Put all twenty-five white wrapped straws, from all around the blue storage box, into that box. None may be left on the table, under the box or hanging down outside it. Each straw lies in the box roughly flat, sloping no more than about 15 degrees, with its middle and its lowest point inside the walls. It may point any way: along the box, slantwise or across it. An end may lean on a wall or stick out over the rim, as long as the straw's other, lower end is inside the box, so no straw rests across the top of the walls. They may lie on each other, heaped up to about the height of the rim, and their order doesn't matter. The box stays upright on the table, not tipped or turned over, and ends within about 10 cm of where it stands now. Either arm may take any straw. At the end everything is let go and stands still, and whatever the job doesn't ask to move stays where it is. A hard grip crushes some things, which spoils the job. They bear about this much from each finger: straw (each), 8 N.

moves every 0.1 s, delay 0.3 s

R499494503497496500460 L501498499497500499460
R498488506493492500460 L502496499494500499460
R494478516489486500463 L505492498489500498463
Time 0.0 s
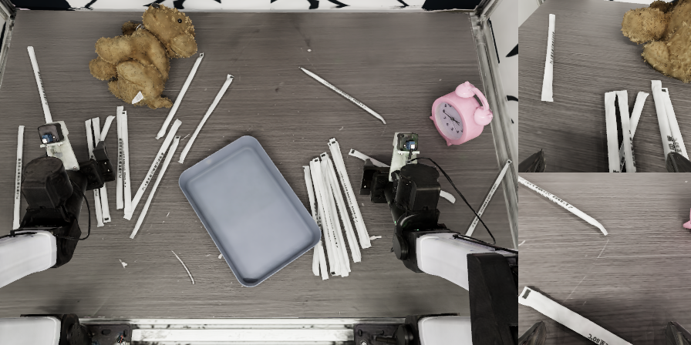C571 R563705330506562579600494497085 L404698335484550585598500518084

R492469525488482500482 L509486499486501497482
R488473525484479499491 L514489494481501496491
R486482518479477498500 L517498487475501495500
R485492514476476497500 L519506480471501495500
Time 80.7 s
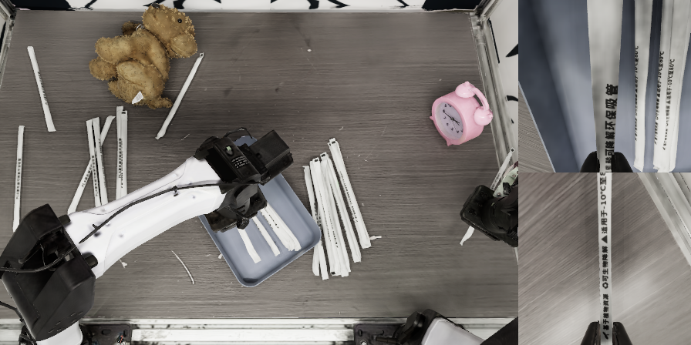C571 R599698298513598518582499443007 L484698298497600497586504551007

R502494507 L507519500
R502496505 L506510501501499498521
R502498503 L504505500501499498521
R501499502 L500494500501501499511
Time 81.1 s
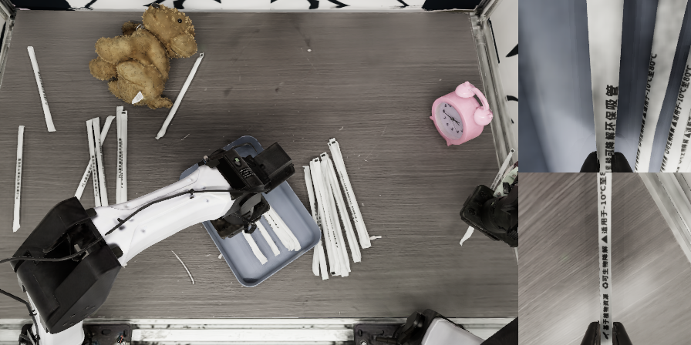C571 R599697299513598518582499443007 L485706298498600498583503555007

R501499502 L496484499
L485474502501503501500
L474465505501504501500
L474464506502505500500
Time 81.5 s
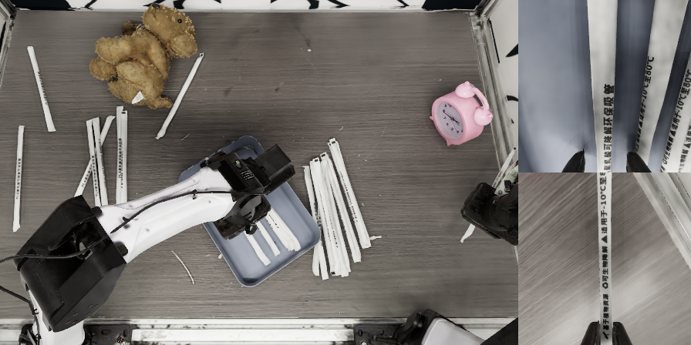C571 R600696300514597519582500442007 L486708299499600499583501556027

L465468508502505500500
L458475506502506502500
L452479506501507503500
L464481506502506503500
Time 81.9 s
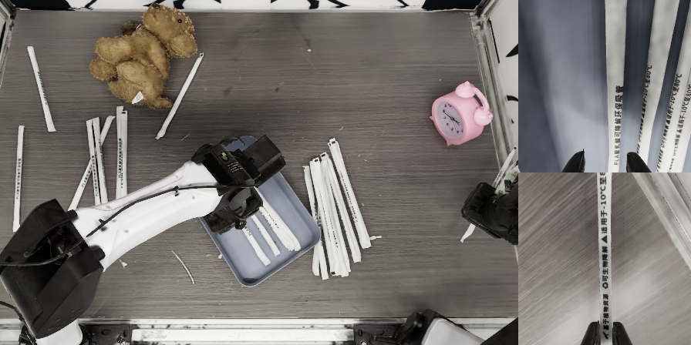C571 R600696300514597519582500442007 L481701300500600500584500554027

L464482507503507502500
L461484507503508502500
L454484507502508502500
L463484508503506502500
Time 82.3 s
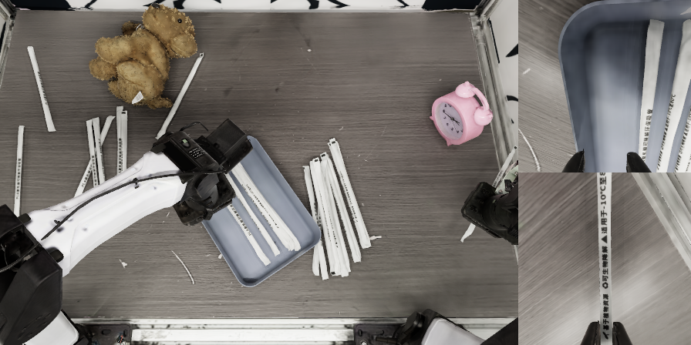C571 R600696300514597519582500442007 L469697303499600500586501551027

L464486508503507502500
L462488506503508502500
L455488507503509502500
L463488507503507502500
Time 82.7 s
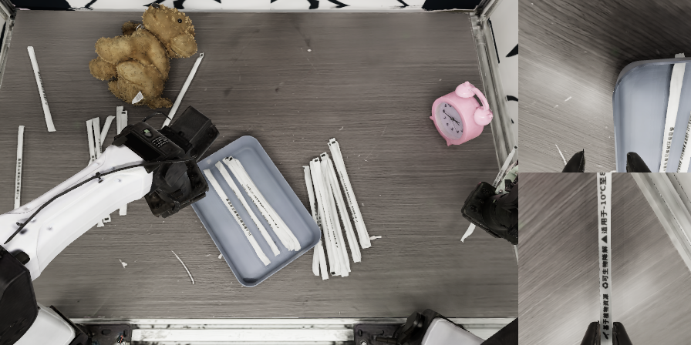C571 R600696300514597519582500442007 L457694306499600501588501548027

L465488508503508502500
L463490508503509502500
L456491507503509502500
L464491506503507501500
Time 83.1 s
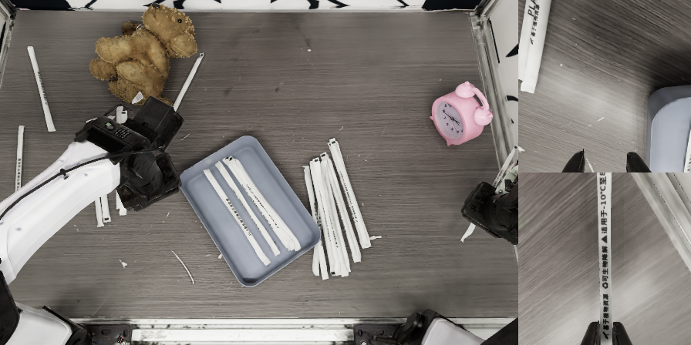C571 R600696300514597519582500442007 L446693309498600502590501544027

L466491508504508501500
L464492509504509501500
L458492510504509501500
L466491509504507501500
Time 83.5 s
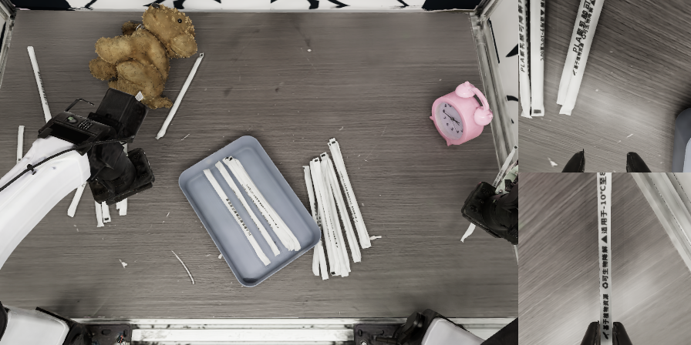C571 R600696300514597519582500442007 L434692311498600502591501541027

L468492510505509501500
L466493510505510501500
L460493512505510501500
L467493510505507501500
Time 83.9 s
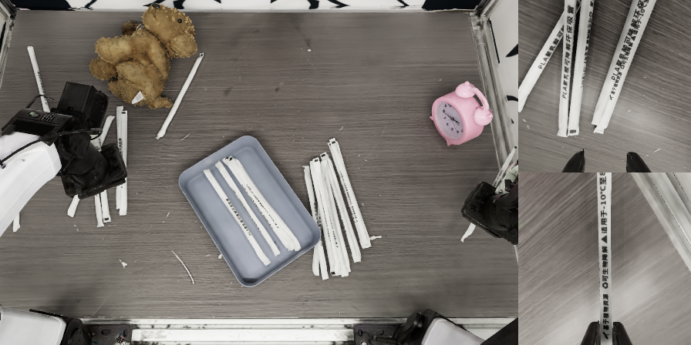C571 R600696300514597519582500442007 L423692313498600502592501538027

L470494511505509501500
L468495513505509500500
L460496515505509500500
L468496514504507500500
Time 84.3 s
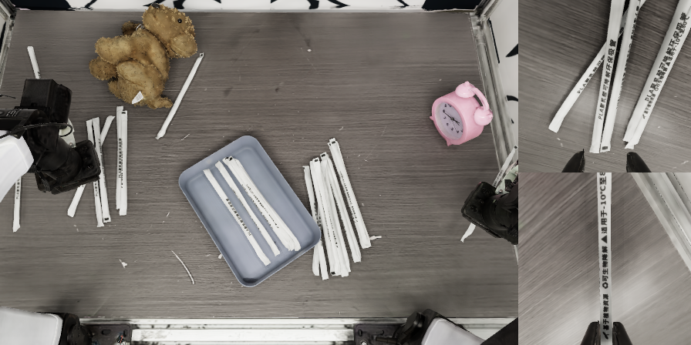C571 R600696300514597519582500442007 L411692315497600504594501534027

L469497516504509501500
L468497518505510500500
L461498519505509500500
L467497517505507500500
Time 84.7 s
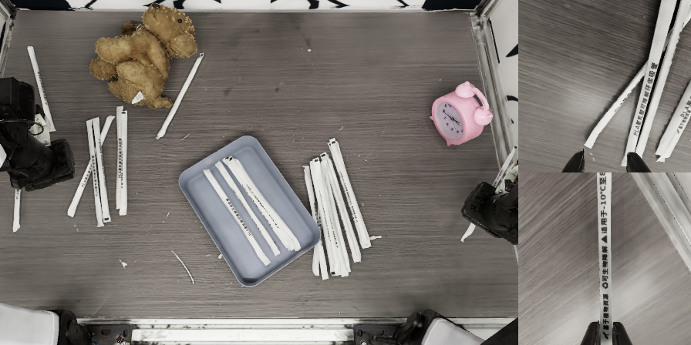C571 R600696300514597519582500442007 L399693317497600505595502530027

L469499517505508501500
L468500518506509500500
L464501519506509500500
L467500517505507500500
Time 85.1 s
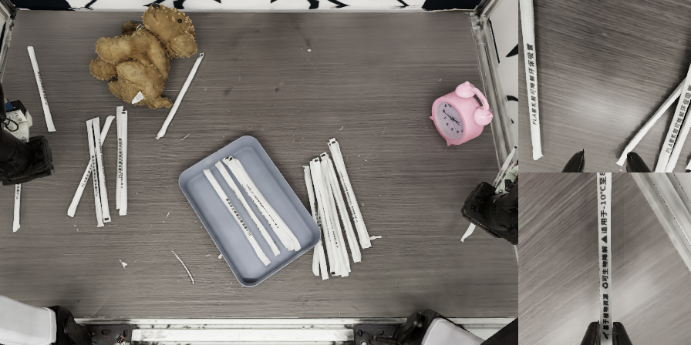C571 R600696300514597519582500442007 L388695320497600506596501526027

L474501516505507500500
L480502516505507500500
L482504514505506500500
L483503513505504500500
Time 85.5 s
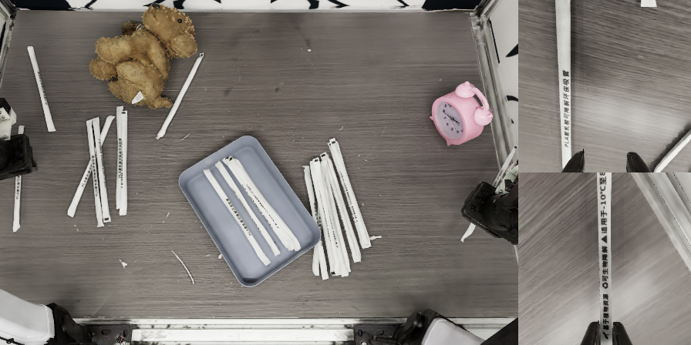C571 R600696300514597519582500442007 L377697323498600507598501521027

L485501513505504501500
L487498514505504501500
L488498513505503501500
L488498512505503500500
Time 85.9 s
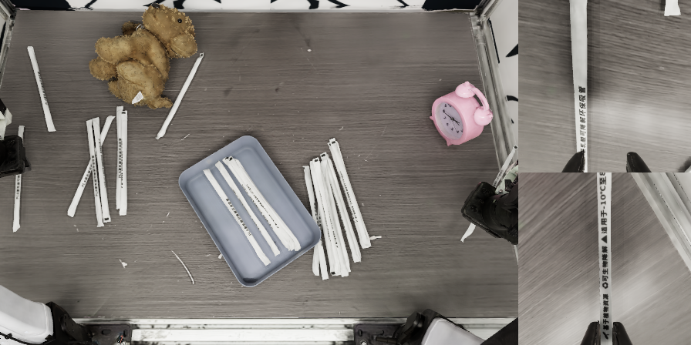C571 R600696300514597519582500442007 L373701324498600507598500518027

L489499511505502500500
L489498512505502500500
L492497511505502500500
L494495511504502500500
